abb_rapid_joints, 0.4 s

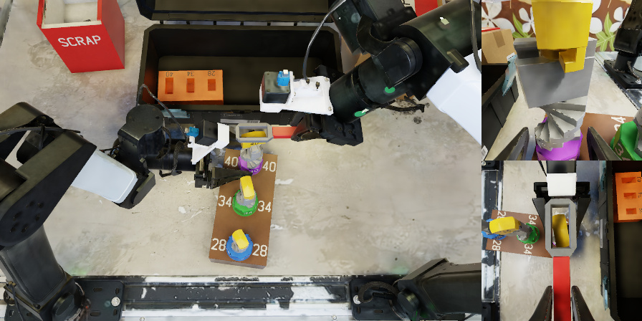R joints 29 88 86 -74 -25 -58, 242 -93 226, -1 48 -88, 100 0 -1, 16. L joints -32 112 31 69 58 11, 241 -13 104, -1 -99 -12, -100 1 0, 56. Camera 4 9 721, 35 -2 -94, -1 -100 2
T_ROB_R: MoveAbsJ [28.8,88.4,86.4,-73.7,-25.0,-58.3], vmax, fine, tool0;
T_ROB_R: g_MoveTo 15.8;
T_ROB_L: MoveAbsJ [-31.8,112.5,30.6,69.0,57.9,10.9], vmax, fine, tool0;
T_ROB_L: g_MoveTo 56.4;

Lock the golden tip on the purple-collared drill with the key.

T_ROB_R: MoveAbsJ [28.4,87.7,81.2,-69.0,-25.4,-59.2], vmax, fine, tool0;
T_ROB_R: g_MoveTo 0.0;
T_ROB_L: MoveAbsJ [-31.8,111.9,30.6,68.9,57.9,10.9], vmax, fine, tool0;
T_ROB_L: g_MoveTo 58.2;
